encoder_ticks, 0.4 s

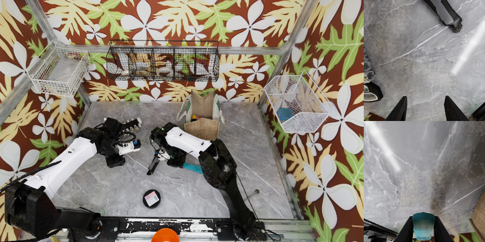R joints 46 125 103 -82 10 -27, 268 -58 71, -4 -31 -95, 96 -26 5, 24. L joints -18 79 65 -64 0 49, 258 221 139, 18 -6 -98, -91 -39 -14, 47. Camera -120 -56 886, 63 0 -78, 1 -100 0
2575,3471,3224,1118,2167,1742,24,1842,2952,2788,1320,2048,2603,47

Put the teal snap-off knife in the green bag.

2573,3340,3241,1088,2232,1738,0,1842,2952,2788,1320,2048,2603,47
